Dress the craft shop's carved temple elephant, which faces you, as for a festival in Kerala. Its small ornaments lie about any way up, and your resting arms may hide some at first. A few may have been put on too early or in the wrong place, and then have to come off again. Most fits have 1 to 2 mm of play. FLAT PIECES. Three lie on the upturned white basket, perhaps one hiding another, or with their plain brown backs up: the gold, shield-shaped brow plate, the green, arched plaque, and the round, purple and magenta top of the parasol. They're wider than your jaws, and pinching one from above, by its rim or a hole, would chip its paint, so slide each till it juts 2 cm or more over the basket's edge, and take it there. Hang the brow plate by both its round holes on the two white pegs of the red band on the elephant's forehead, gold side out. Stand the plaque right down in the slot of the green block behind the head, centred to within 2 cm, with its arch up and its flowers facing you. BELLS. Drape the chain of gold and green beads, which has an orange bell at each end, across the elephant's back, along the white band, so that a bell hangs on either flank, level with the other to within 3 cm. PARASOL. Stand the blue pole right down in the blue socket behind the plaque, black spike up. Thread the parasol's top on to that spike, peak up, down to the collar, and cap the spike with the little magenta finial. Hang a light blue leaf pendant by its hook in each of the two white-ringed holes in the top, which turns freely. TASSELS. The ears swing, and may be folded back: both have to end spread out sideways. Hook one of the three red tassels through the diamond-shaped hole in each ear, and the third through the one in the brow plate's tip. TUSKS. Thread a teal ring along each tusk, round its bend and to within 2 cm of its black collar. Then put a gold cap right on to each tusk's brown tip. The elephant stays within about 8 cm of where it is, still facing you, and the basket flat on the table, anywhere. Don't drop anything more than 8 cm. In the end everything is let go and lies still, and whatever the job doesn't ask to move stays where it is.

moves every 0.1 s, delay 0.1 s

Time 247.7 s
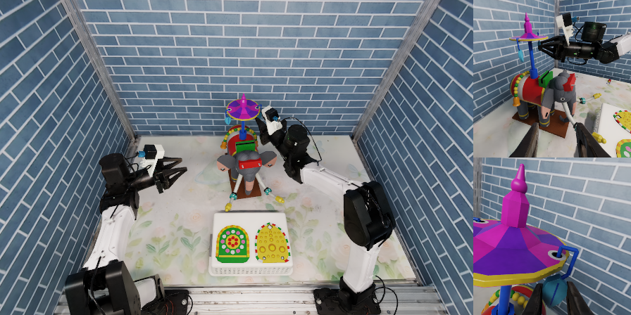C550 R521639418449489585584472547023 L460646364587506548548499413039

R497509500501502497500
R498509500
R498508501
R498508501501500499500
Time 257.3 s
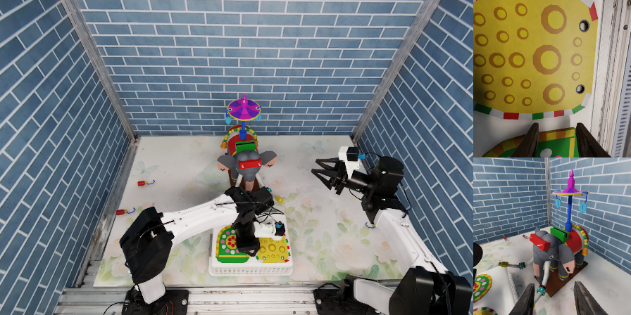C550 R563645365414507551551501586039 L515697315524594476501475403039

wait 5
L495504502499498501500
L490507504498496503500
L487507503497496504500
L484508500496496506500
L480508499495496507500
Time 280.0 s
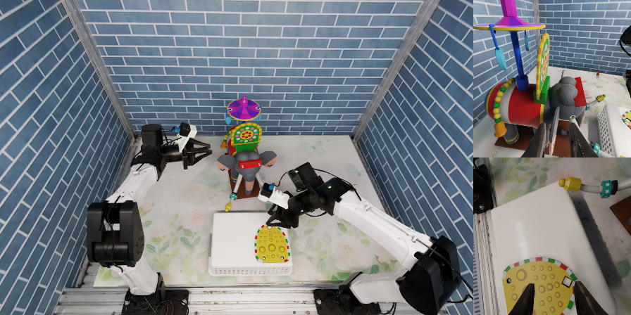C550 R523683333446584494520519596039 L475651380595511530531497405025

R485527469495476471500 L459481454506486496500
R493518475496483478500 L469486465505489497500
R494512480497486483500 L476490473504491498500
R496506486497490489500 L484490481504494499500
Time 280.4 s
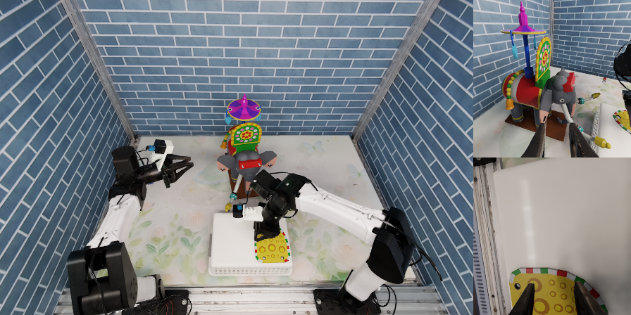C550 R515691325471594482503520598039 L463649368589507544545496411025

R495504490497493492500 L488490486504495500500
R499502493498496495500 L493489491505497501500
R501500493498497496500 L496489494505499501500
R503499494498498497500 L498490495504500501500
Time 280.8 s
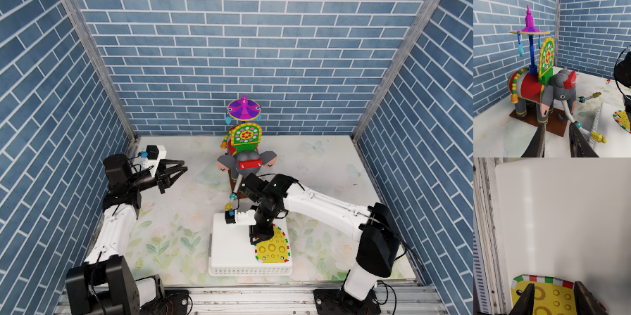C550 R513692324476595480500520598039 L461649365588507548548496412025

R503499495498498498500 L499491496504500501500
R502499496498498498500 L499491496504500501500
R502499496498498498500 L499491496504500501500
R501499496 L499492496504500501500
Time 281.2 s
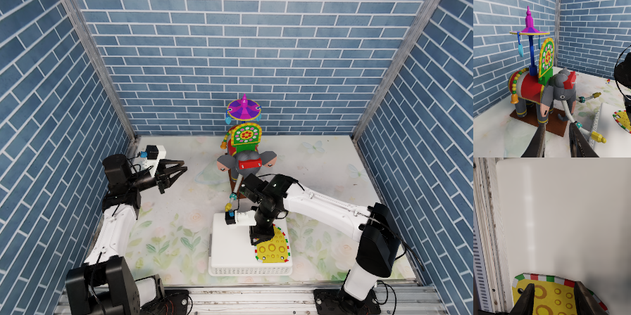C550 R514692323477595480499521598039 L461648365587506548548497412025

R501500496 L499493498503500501500
R501500497 L500496499
L500498500
L500498501
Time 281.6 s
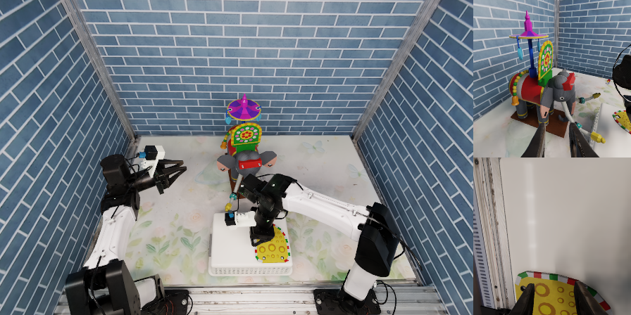C550 R514692322478595478498522598039 L460647364588506548548498412025

L500498501
L500498501
hold
L500498501
hold
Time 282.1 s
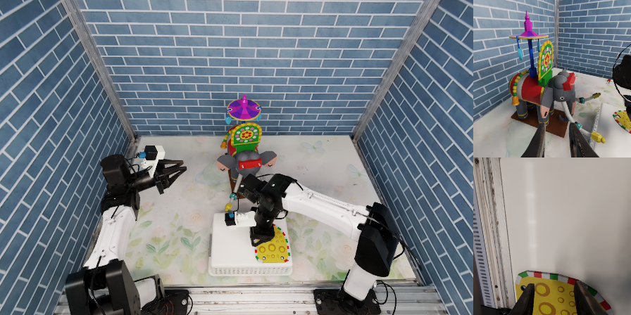C550 R514692322479595478498522598039 L460647364588506548548499412025

hold
hold
hold
hold
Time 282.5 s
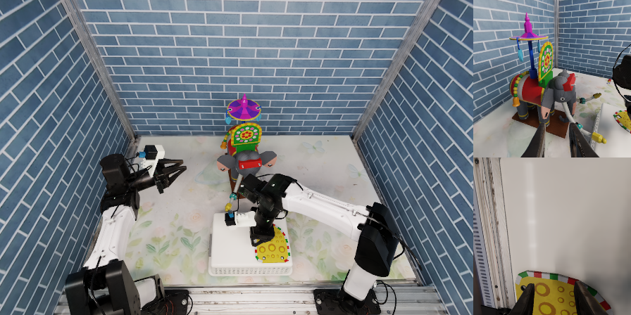C550 R514692322478595478498522598039 L460646364588506548548499412025

hold
R497511500500501502500
R495522500499502503500
R499526497498502501500
R502523495497502499500
R501510499499501500500
R500501502501500500500
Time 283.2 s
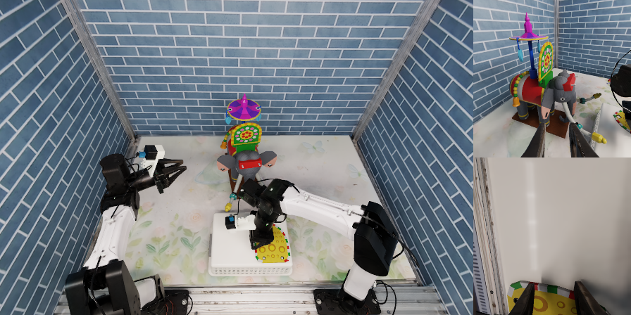C550 R514698322478595477498523597039 L460646364588506548548499412025

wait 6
R504503504500502499500
R509506506499504498500
R513507504497504496500
R517508500496504494500
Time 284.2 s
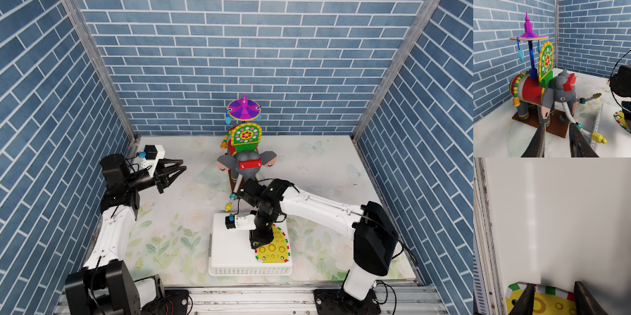C550 R515698323478595477500523597039 L460646364587506548548499412025

R519508497495504493500
R521508495494504492500
R524507495493504491500
R526507494493505491500
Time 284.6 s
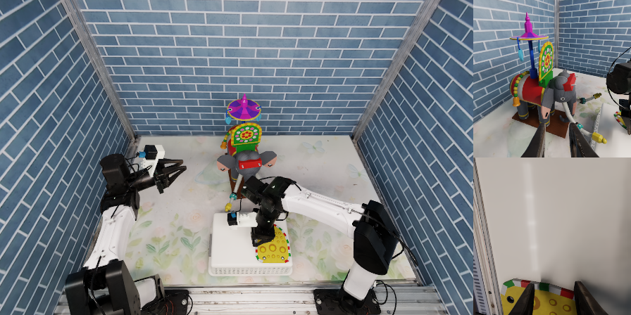C550 R517698324478595477503524597039 L460646364587506548548499412025

R527507492492504490500
R527507491492504490500
R526506491492504490500
R525505491492504491500
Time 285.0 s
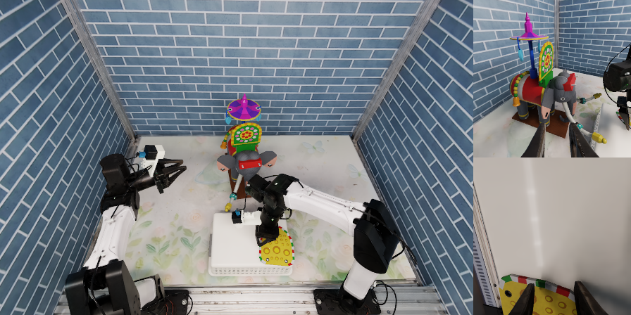C550 R521698324481595474508528596039 L460646364587506548548499412025

R523503493493504492500
R521501494494504492500
R516498493495502494500
R511494493497501495500
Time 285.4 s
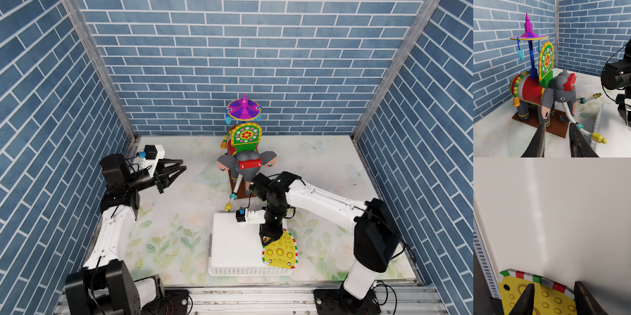C550 R525698324484594471512531594039 L460646364587506548548499412025

R508488493498500496500
R507482493498500497500
R505482495
R504485495499500498500
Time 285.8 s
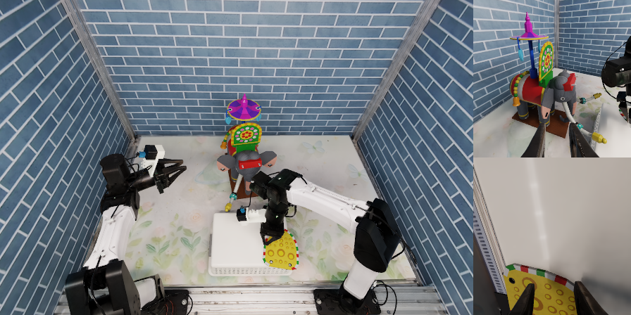C550 R525694324485594470512532594039 L460646364587506548548499412025

R504490495
R505495494
R506497494
R505498495
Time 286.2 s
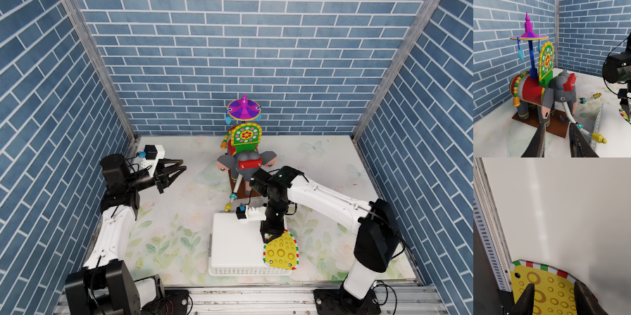C550 R525692324485594470512532594039 L460646364587506548548499412025

R505498495
R505498495
R504498496
R503498497
